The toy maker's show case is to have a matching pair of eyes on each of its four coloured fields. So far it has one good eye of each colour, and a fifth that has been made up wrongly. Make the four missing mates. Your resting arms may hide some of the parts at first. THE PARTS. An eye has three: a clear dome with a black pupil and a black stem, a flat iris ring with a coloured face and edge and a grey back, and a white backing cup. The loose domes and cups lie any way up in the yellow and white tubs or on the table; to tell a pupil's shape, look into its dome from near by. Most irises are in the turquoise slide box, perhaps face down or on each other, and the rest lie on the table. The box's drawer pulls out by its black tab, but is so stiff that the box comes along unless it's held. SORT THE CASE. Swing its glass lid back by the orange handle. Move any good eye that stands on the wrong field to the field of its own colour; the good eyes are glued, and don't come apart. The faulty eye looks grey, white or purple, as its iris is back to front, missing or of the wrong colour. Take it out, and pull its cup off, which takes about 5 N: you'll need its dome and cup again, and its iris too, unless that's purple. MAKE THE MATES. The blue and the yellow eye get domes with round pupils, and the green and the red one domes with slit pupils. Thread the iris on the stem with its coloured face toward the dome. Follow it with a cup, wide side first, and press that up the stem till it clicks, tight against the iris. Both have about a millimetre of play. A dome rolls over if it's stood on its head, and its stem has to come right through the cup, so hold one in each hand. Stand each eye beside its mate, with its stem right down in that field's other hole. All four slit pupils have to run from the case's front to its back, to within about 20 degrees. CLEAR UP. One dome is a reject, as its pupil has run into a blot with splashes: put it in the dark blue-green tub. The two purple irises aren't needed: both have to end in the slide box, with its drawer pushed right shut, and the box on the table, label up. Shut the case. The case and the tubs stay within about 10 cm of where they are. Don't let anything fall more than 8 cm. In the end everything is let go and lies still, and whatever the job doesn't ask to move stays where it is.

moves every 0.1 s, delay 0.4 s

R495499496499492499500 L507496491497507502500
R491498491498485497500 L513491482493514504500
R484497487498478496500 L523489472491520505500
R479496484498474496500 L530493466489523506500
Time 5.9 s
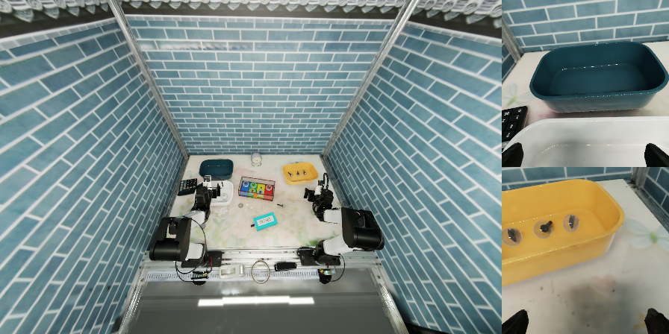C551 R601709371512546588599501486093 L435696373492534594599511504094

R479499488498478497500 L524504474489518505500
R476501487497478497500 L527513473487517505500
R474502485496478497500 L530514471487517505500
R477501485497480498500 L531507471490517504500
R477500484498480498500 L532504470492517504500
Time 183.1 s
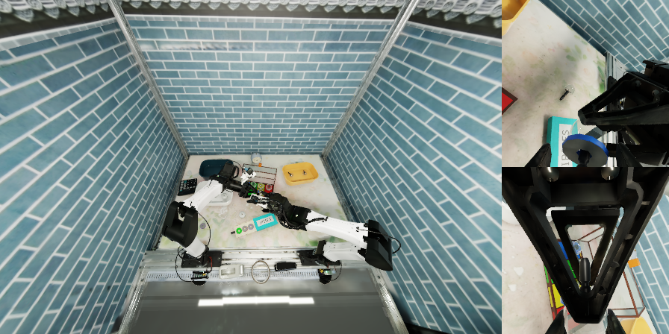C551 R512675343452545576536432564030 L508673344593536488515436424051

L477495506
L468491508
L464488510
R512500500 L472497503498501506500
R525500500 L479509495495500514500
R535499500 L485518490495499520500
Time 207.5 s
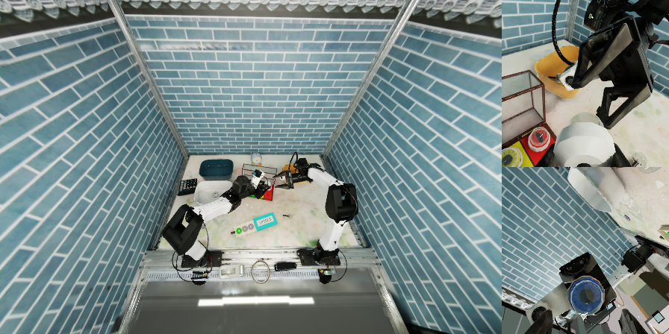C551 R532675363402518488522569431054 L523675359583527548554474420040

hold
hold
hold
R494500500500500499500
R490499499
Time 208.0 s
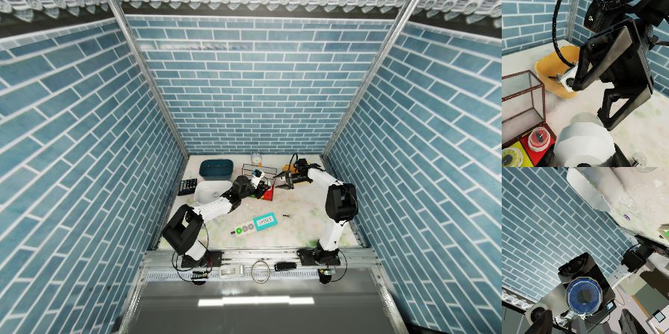C551 R532676362402518487522568430054 L523675359583527548554474420040

R488498499499500499500
R489493499
R490488500
R491487499504501500500
R490486498504501500500
R489486498505501499500
R489486500505500499500
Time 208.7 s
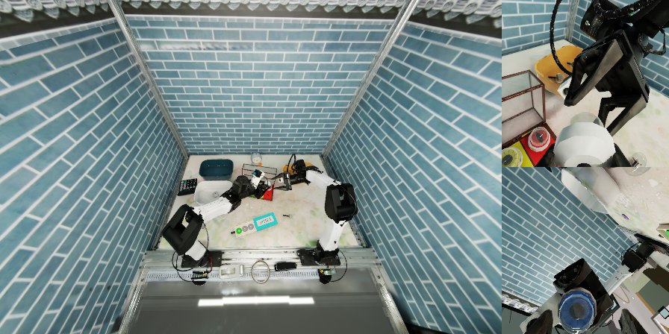C551 R529679362403518486522565427054 L523675359583527548554474420040

R493487501505501499500
R496489501505501499500
R498489501505501499500
R498489501505501499500
R498489501505501499500
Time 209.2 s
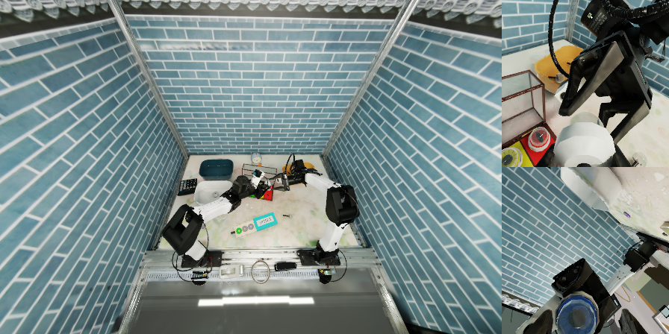C551 R526678361403517486522564427054 L523675359583527548554474420040

R498489501505501499500
R498490500505501499500
R498494500503501499500
hold
R500503501
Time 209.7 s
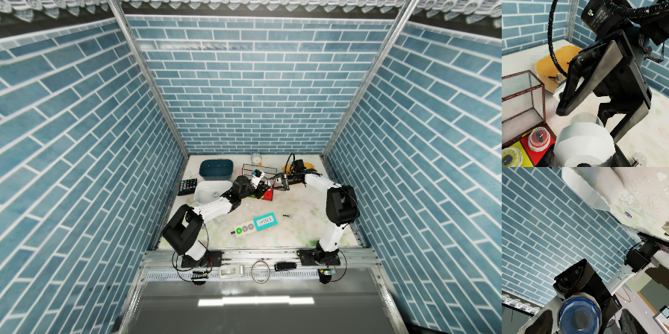C551 R526677361402517487521565427054 L523675359583527548554474420040

R500503501
R500502500
hold
hold
hold
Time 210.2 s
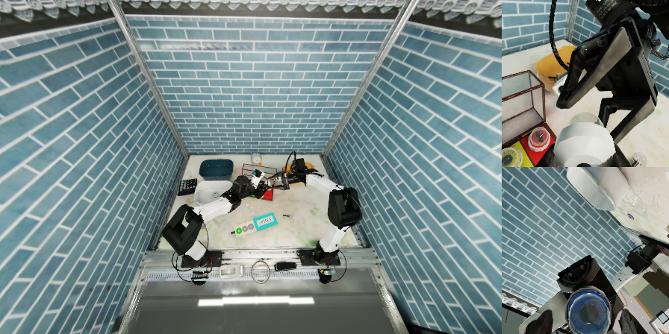C551 R525675361402518488521567429054 L523675359583527548554474420040

hold
R500501500500499500492
R500501500500499500492
R500501500500499500484
R500500501500500500484
R500499502500500500484
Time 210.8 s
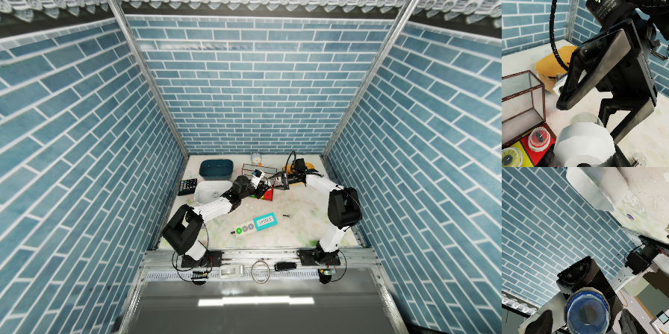C551 R525675361402519488521567429053 L523675359583527548554474420040

R500499503500500500484
R500500502500500500484
R500500502500500500484
R500501501500500500492
R500501501500500500492
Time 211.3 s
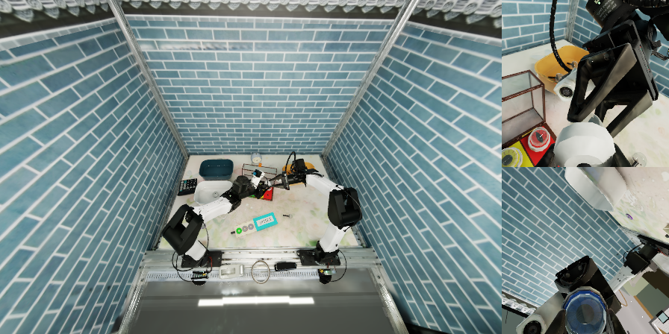C551 R525675360403519488522567429031 L523675359583527548554474420040

R500501501500500500492
hold
hold
hold
hold
